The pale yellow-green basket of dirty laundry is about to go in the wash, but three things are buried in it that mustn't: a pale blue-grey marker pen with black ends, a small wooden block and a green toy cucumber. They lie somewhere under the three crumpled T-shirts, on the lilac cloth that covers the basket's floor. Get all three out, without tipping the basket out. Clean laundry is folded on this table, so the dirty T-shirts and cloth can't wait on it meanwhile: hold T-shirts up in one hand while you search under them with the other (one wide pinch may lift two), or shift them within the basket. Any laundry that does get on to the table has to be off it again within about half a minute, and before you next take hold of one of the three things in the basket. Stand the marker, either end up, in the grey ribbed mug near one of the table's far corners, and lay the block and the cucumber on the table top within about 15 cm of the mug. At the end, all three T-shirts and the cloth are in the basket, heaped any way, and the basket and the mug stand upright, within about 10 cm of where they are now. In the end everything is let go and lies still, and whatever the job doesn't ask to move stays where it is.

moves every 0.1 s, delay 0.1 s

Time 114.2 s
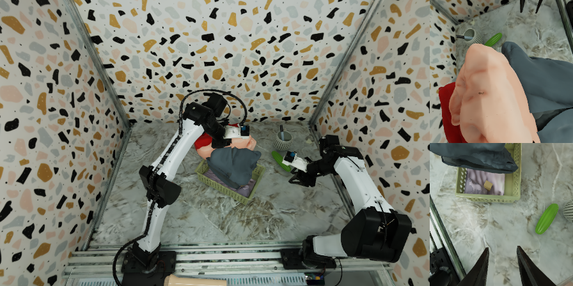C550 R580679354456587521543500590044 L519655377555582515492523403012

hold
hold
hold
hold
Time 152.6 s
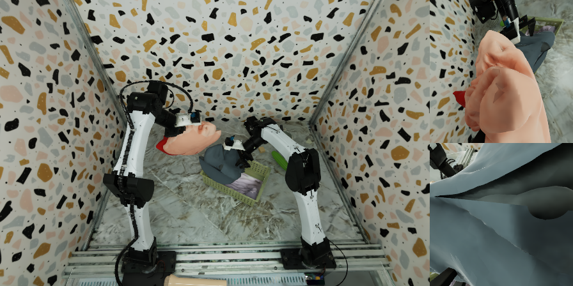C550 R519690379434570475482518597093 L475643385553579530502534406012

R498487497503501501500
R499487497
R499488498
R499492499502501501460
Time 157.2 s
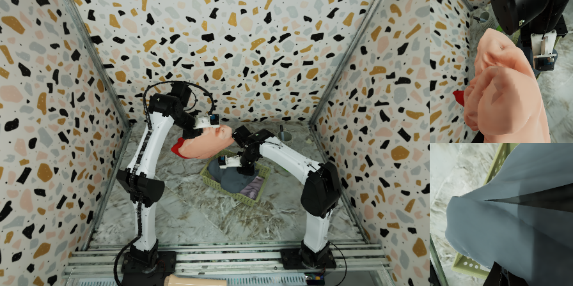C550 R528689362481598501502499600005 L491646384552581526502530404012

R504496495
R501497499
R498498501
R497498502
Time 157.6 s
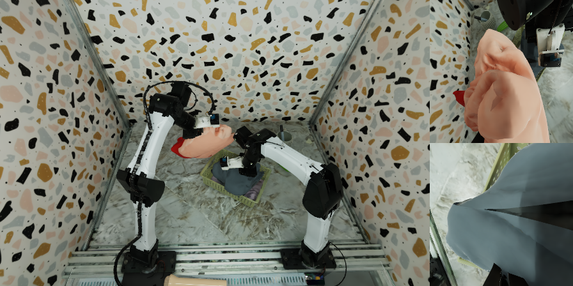C550 R530689360483598499502501600005 L491646384551582527502530405012

R497498502
R497498502
R497498501
R497499501
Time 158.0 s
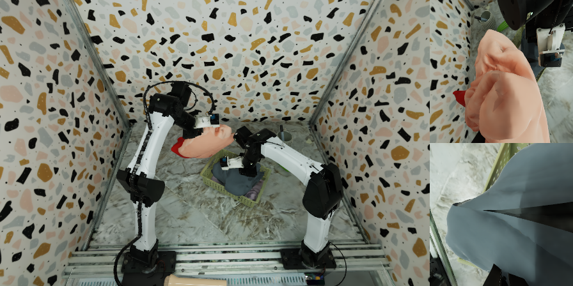C550 R530689360483598499502501600005 L491646384551581527502530405012

R497499500
R498499501
R498499501
R498499501
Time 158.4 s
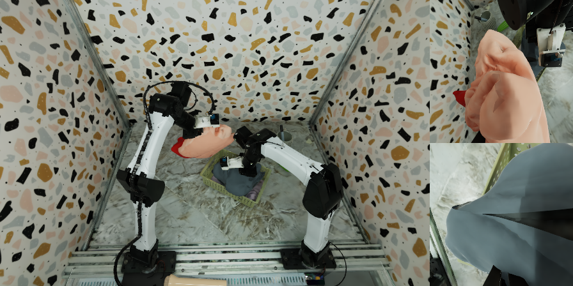C550 R529689360482598499502501600005 L491646384551581527502530405012

R498499501
R498499501
hold
R499502500503500500495
R499505500504501500495
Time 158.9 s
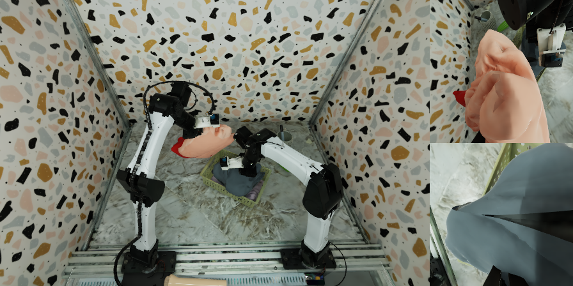C550 R529689360481598499502501600005 L491646384551581527502530405012

R500508499505501500495
R500511500506502499495
R499510502505501499495
R499507503504501498495
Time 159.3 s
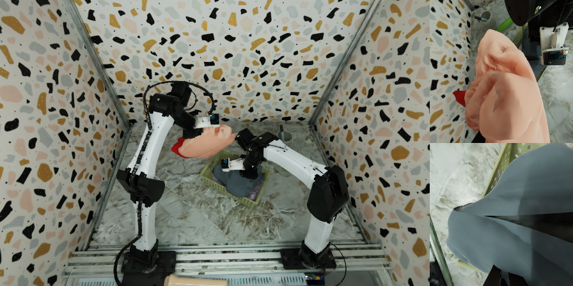C550 R530690359479598503502497600005 L491646384551581527502530405012

R499506504502501497540
R500506503502501497540
R500506503501501497526
R500506503501501497500
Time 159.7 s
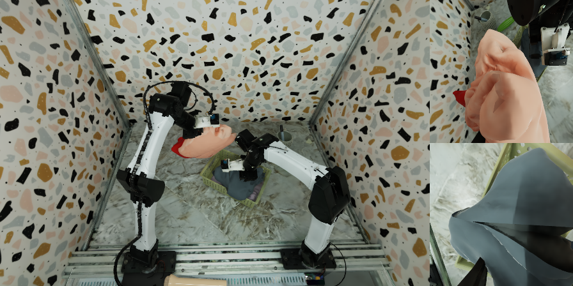C550 R529690359479598504502497600044 L491646384551581527502530405012

R500506503501501497500
R500506503
R504491502501501500500
R508476501501501502500
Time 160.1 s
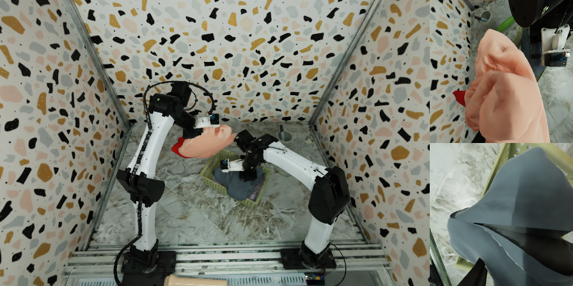C550 R529690359481598505503495600044 L491646384551581527502530405012

R509469500501501503500
R513458499501501505500
R518451497501502507500
R521448493500502508500
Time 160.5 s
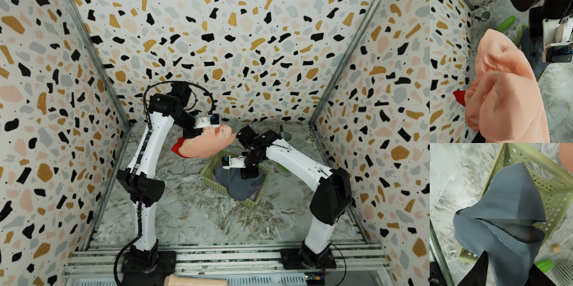C550 R532682361478597508506493600044 L491646384551581527502530405012

R516461491500500506500
R524475489499500509500
R534487488498501511500
R544492489498503514500
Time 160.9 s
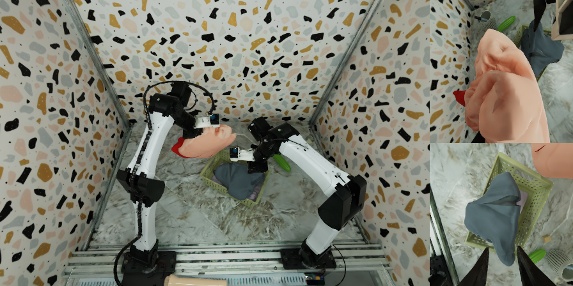C550 R539673359472595509510493599044 L491646384551581527502530405012

R531491493500501513500
R524492495502499515500 L509501497499501500490
R524495496503499517500 L518503494498502499490
R532498494502500518500 L526504492498503499490
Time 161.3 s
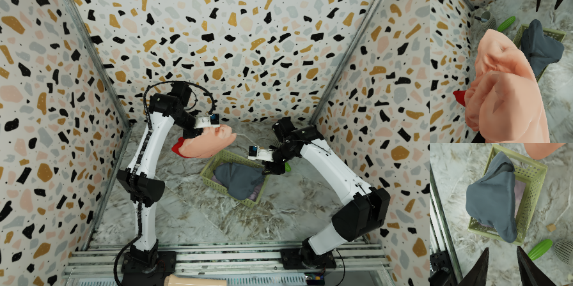C550 R552672358462592511518496598044 L492646384552581527501531405012

R526495497503500515500 L521505493
R523493497505499516500 L521506496
R524494496505498517500 L521506497498500499490
R532496494504500519500 L524508497
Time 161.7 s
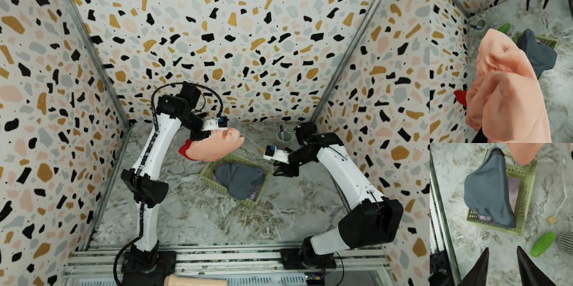C550 R564672358451586515525498597044 L500646381554581524498529404012

R524495495503499516500 L520509498
R519495491503497516500 L522510498498500500490
R515494490502496515500 L521510500498499501490
R517496489501498515500 L522510500498499501490
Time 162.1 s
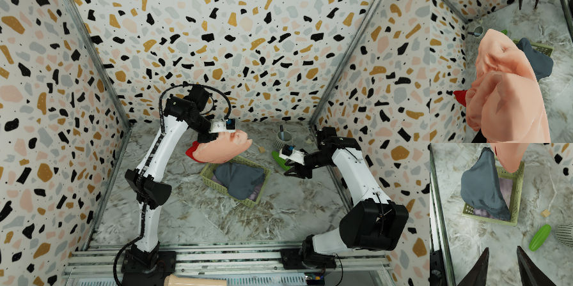C550 R575672358442579520529497596044 L507647378556580520495528404012

R513497491500498513500 L519508501
R502499491499497511500 L514504500500499500490
R495500492498496509500 L511502501
R493499493498497508500 L511502501
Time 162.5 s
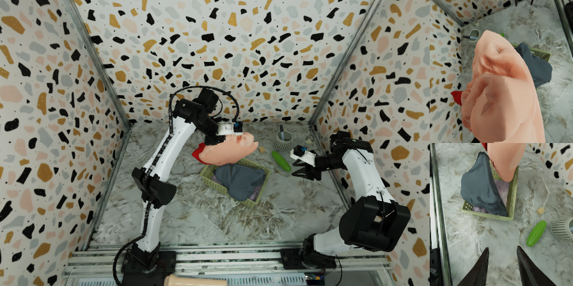C550 R580671358438575523530496595044 L513649377557580518493526404012

R494499494497498507500 L511503501500498501490
R494500495497499506500 L510504501
R495500495496499506500 L509505502499498501490
R496501495497499505500 L506506500499498502490
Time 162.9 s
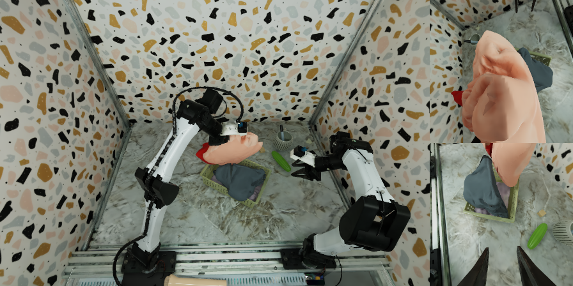C550 R579671357435573522529497596044 L517649376558580518493527404012

R497500497498499504500 L506505500
R498500498 L504504500
L502503502
L499503503500498502490
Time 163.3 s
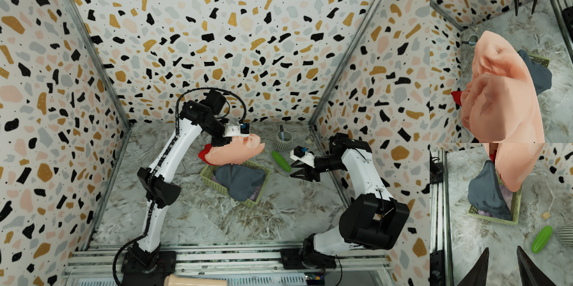C550 R578671356433571520528499596044 L519650376558580516492526404012

L498503504500497502490
L498503503500497502490
L497504502499497502490
L498503501499498502490
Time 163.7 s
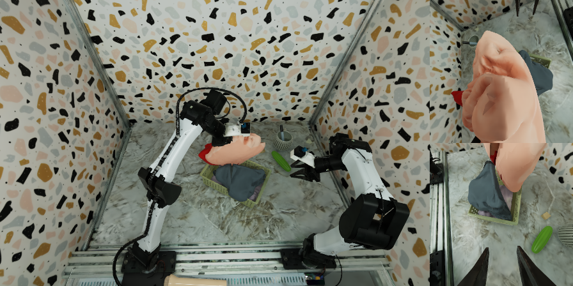C550 R578671356432571520528500596044 L519650376558580517493526404012

L498503501
L499502500
L499502500
hold
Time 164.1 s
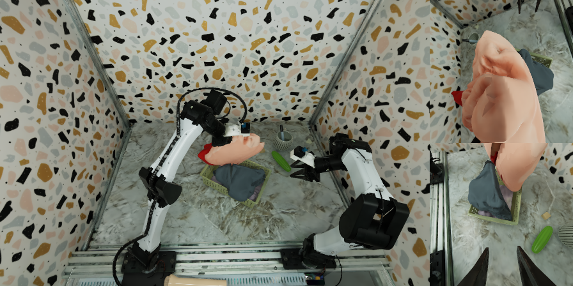C550 R578671356432571520528500596044 L519650377556581518494525403012

hold
hold
hold
hold
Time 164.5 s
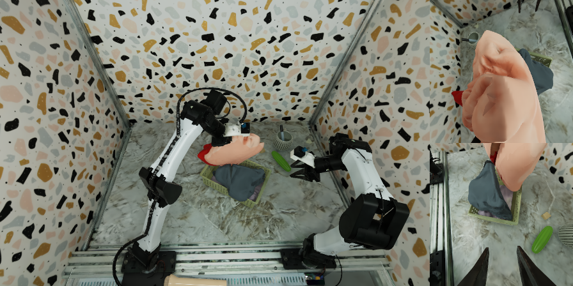C550 R578671356432571520528500596044 L519650377556581518494525403012

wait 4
L507510501501498504490
L514521502501496508490
L519533503500494511490
L521542507499493512490
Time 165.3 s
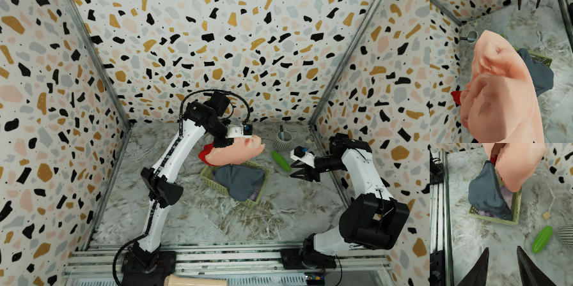C550 R578671356432571520528500596044 L522654375552584518493526404012

L516545511498493511490
L511545513497493510490
L507543512496495508490
L507542509495496507490
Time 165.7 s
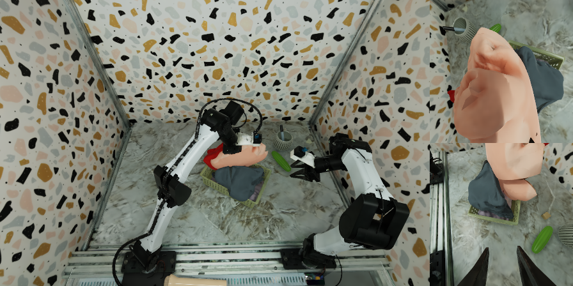C550 R578671356432571520528500596044 L527666377542589517495522403012

L507533506496498505490
L507535505496498505490
L507536505495499506490
L505533504496499505490
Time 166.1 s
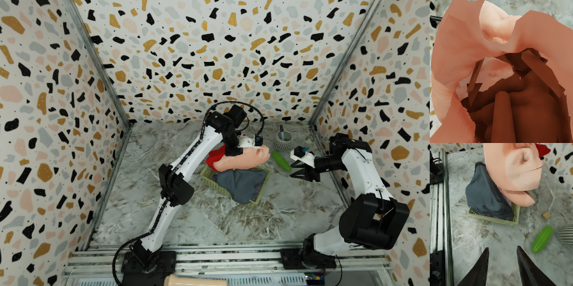C550 R578671356432571520528500596044 L529671378540590516495519402012

L504536504495499506490
L501533501495499506490
L500531503495499506490
L499530503496499506490
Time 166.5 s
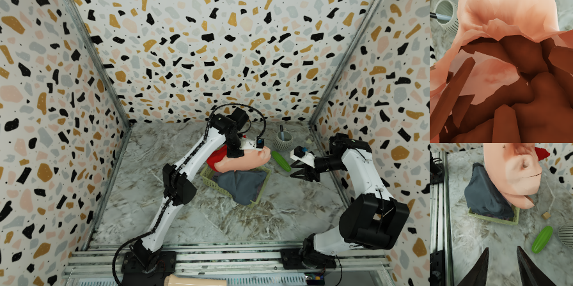C550 R578671356432571520528500596044 L530675378539591514495517402012

L499531503495499506490
L498532502495499507490
L498535502495499507490
L498537502494499508490
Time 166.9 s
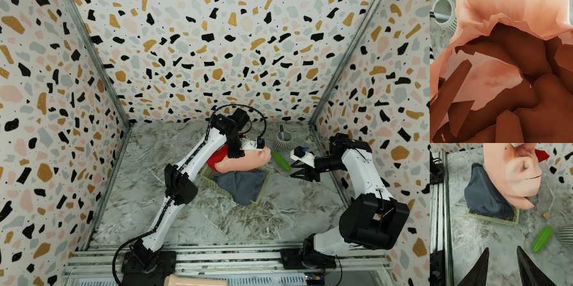C550 R578671356432571520528500596044 L531676379539591513495517402012

L498540502494499508490
L497540502494499508490
L497540502494499508490
L497539502494499508490
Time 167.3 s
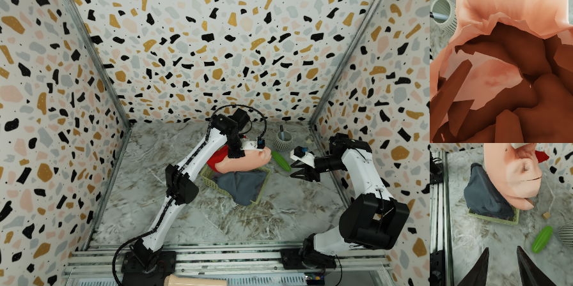C550 R578671356433571520528500596044 L531676378539591513495516401012

L496539503495499508490
L496538503495499508490
L496538503495499508490
L496538503495499509490
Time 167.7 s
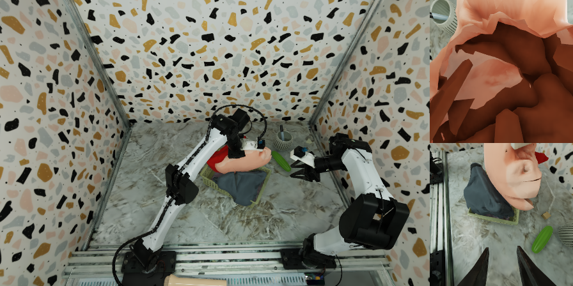C550 R578671356433571520528500596044 L531676378539591512494516401012

L495538503495498509490
L495538503495498509490
L495538503495498509490
L495538503495498509490
